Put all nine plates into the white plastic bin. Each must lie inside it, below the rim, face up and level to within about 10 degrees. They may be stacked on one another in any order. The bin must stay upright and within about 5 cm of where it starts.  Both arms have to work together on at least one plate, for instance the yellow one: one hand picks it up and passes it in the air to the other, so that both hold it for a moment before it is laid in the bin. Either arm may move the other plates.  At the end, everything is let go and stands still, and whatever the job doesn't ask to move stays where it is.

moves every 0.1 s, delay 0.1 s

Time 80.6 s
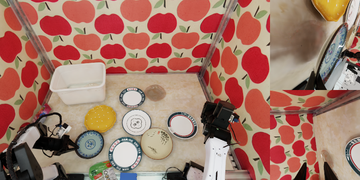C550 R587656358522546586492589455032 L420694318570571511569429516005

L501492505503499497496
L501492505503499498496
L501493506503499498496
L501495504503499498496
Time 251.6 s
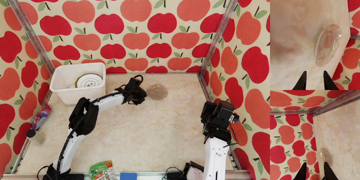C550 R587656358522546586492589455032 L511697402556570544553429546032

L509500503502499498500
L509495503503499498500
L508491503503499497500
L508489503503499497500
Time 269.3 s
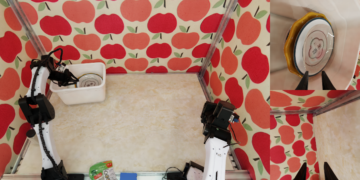C550 R587656358522546586492589455032 L402671414557574535573434518026

L501434461512498490500
L501442453510499490500
L501453458509500492500
L502471466505501494500
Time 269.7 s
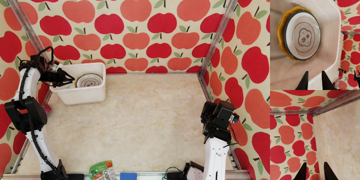C550 R587656358522546586492589455032 L402657402563565542566426515026

L502483471503502495500
L502487474502502496500
L502486473502501497500
L503484475502501498500
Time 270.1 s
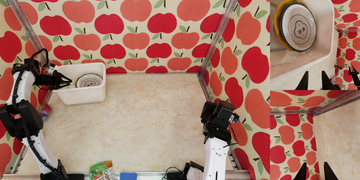C550 R587656358522546586492589455032 L402654395567561542562423513026

L503483480503501498500
L503485483
L502488483
L502489482500501498500
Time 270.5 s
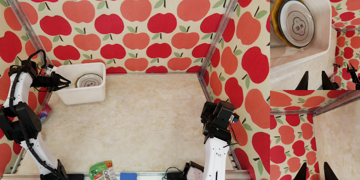C550 R587656358522546586492589455032 L402652391568559543561422512026

L502488481
L502488481
L503488483
L503488485
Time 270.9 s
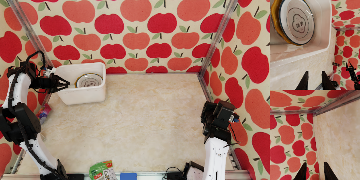C550 R587656358522546586492589455032 L402652389569559542560421512026

L503489488
L503490489
L503491490
L502491490
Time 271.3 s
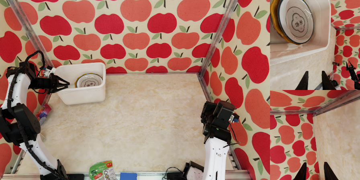C550 R587656358522546586492589455032 L402651388569559542560421512026

L502491492
L501494495
L501498498
L500502500
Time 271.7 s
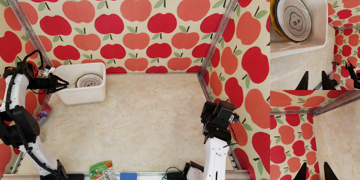C550 R587656358522546586492589455032 L402648386569558543560421510026

L500502501
L500502501
L500502501
L500502501
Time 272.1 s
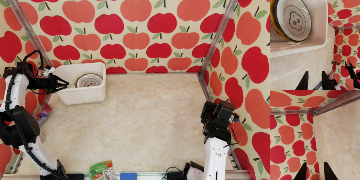C550 R587656358522546586492589455032 L403648386569558543560421510026

L500502501
hold
hold
hold
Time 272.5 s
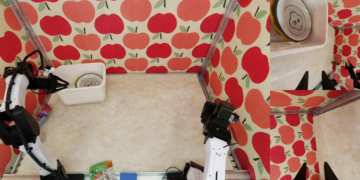C550 R587656358522546586492589455032 L403648385569558543560421511026

hold
hold
hold
hold
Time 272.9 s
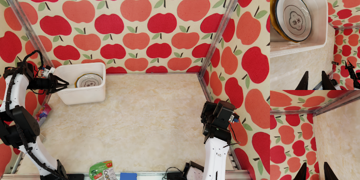C550 R587656358522546586492589455032 L403648385569558543560421511026

done
